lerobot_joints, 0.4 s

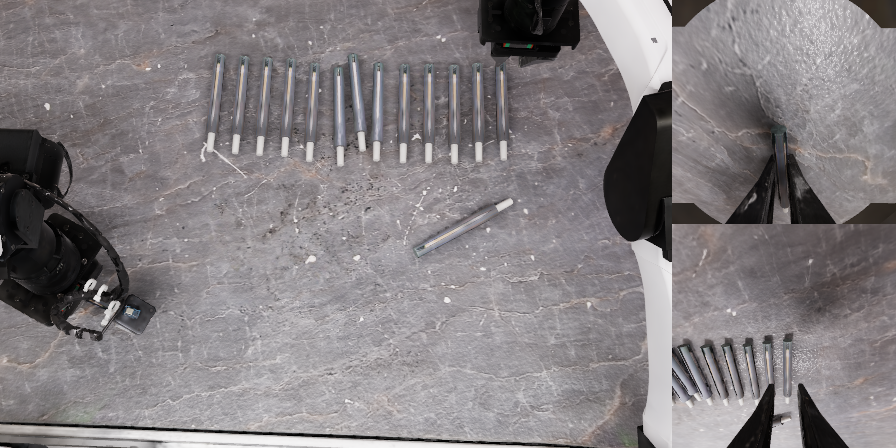R joints 13 142 132 -77 0 16, 479 -198 72, 4 1 -100, -6 -100 -1, 24. L joints -2 89 41 -43 1 117, 222 291 14, -3 -4 -100, -87 48 0, 14. Camera 6 13 838, 33 -1 -94, -2 -100 0
{"right_j1.pos": 12.8, "right_j2.pos": 142.3, "right_j3.pos": 132.1, "right_j4.pos": -77.3, "right_j5.pos": 0.4, "right_j6.pos": 15.9, "right_grip.pos": 26, "left_j1.pos": -1.5, "left_j2.pos": 89.3, "left_j3.pos": 41.0, "left_j4.pos": -43.5, "left_j5.pos": 1.4, "left_j6.pos": 117.4, "left_grip.pos": 15}

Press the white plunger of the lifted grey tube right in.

{"right_j1.pos": 14.9, "right_j2.pos": 137.0, "right_j3.pos": 128.6, "right_j4.pos": -80.1, "right_j5.pos": 0.9, "right_j6.pos": 20.1, "right_grip.pos": 27, "left_j1.pos": -1.5, "left_j2.pos": 89.3, "left_j3.pos": 41.0, "left_j4.pos": -43.5, "left_j5.pos": 1.4, "left_j6.pos": 117.4, "left_grip.pos": 1}
